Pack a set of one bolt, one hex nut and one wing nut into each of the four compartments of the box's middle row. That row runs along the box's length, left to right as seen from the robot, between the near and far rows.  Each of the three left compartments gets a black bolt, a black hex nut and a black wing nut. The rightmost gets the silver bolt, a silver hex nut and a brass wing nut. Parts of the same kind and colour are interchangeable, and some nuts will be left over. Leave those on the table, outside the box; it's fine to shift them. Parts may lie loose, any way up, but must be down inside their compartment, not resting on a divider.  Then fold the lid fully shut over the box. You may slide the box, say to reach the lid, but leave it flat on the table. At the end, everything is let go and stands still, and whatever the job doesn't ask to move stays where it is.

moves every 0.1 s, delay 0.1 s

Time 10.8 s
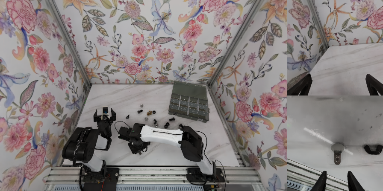C550 R493711313501600498585500552036 L433688373470505595593522528095

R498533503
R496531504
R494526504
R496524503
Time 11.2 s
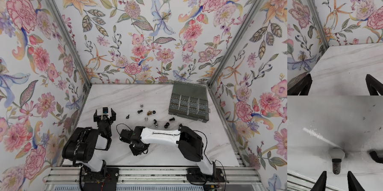C550 R493718313500600499585501552036 L433688373470505595593522528095

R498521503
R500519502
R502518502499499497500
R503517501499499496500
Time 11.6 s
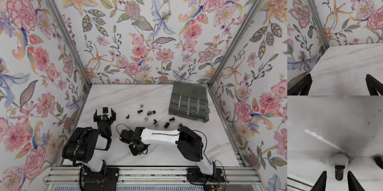C550 R492719313497600499585503552036 L433688373470505595593522528095

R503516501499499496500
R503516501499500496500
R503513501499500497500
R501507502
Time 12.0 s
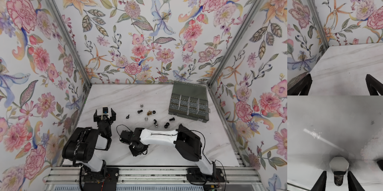C550 R493723313499600499585501552036 L433688373470505595593522528095

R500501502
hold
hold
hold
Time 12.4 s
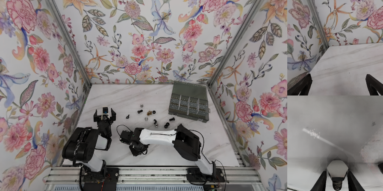C550 R493724314500600498586501552036 L433688373470505595593522528095

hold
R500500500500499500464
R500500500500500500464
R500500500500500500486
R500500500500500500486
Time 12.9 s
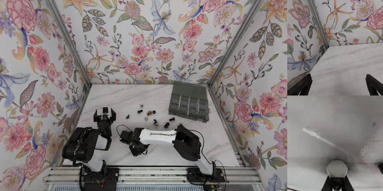C550 R493724314500600498585501552015 L433688373470505595593522528095

R500500500500500500486
R500494500
R500488500
R503474502
R506459504
R521450513501497500490
R535444520501495501490
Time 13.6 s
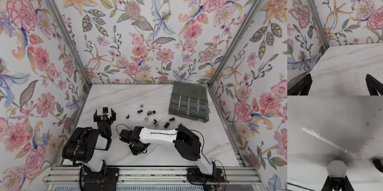C550 R493720314502600498585500552015 L433688373470505595593522528095

R554447530501492501490
R567455536501488501490
R575470537500485499490
R574480537500482499490
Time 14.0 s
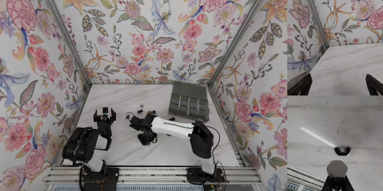C550 R509707326500600498583501556015 L433688373470505595593522528095

R571484536500479500490
R569485535501478501490
R568483535501477502490
R567483535501477502490
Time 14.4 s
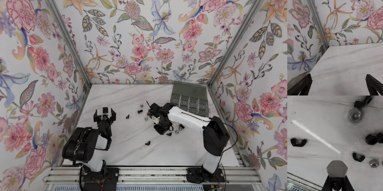C550 R533705340501600497576501565015 L433688373470505595593522528095

R567484535501476502490
R567485534501476501490
R567485533501476501490
R565483534501476501490
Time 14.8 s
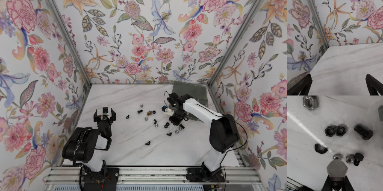C550 R556703354500600496566502575015 L433688373470505595593522528095

R563483537501476501490
R563487538500476500490
R564490535498476500490
R564490534498476500490
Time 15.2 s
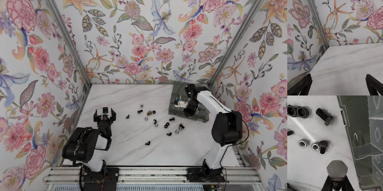C550 R579699369499600499553502585015 L433688373470505595593522528095

R564489533498477500490
R563488532497478500490
R558492528497481500490
R553497524496484500490
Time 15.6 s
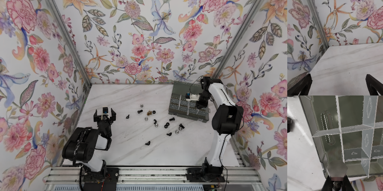C550 R602698384500600500539500592015 L433688373470505595593522528095

R536507511495488501490
R523514504494491501490
R507521494494493502490
R500523494496495501490
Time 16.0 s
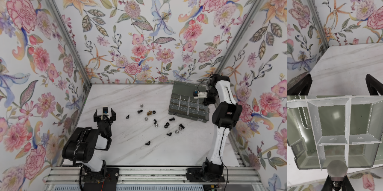C550 R616702392500600499531501595015 L433688373470505595593522528095

R497525496498497501490
R497526500
R497523503503499500490
R496523503504499500490
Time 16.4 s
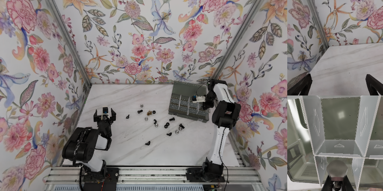C550 R616712389498600493528507596015 L433688373470505595593522528095

R496516503504499500490
R497508505505499499490
R498497507506499499490
R497492505504499499490
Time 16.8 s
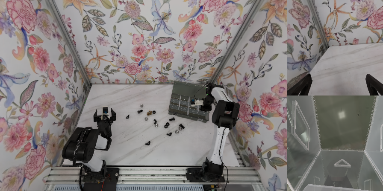C550 R616722388498600493528508596015 L433688373470505595593522528095

R497489503503499500490
R497487502
R497487501
R496487501
R497488501
R498488501
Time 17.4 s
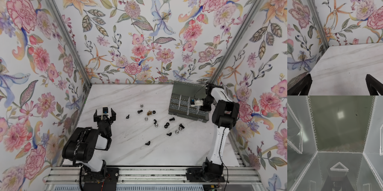C550 R616722389499600494528506596015 L433688373470505595593522528095

R498489501
R498493500
R498497499
R498500499
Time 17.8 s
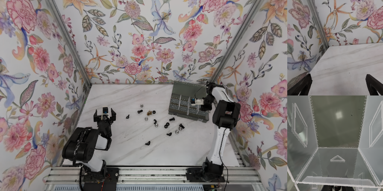C550 R616719389499600496528504596015 L433688373470505595593522528095

hold
hold
hold
hold
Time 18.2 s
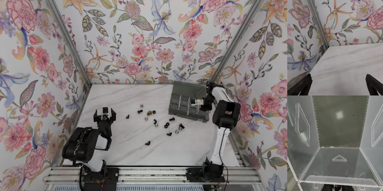C550 R616719389499600496528505596015 L433688373470505595593522528095

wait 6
R500501500500500500514
R500501500500500500509
R500501500500500500507
hold
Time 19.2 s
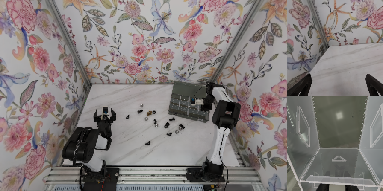C550 R616719389498600496528504596024 L433688373470505595593522528095

hold
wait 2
R500495500
R500489500
R500472499
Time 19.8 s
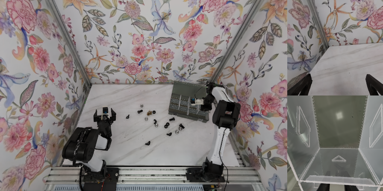C550 R616719389498600496528504596024 L433688373470505595593522528095

R500458498
R495446495500502500492
R490442491499504501492
R475453484499510503500
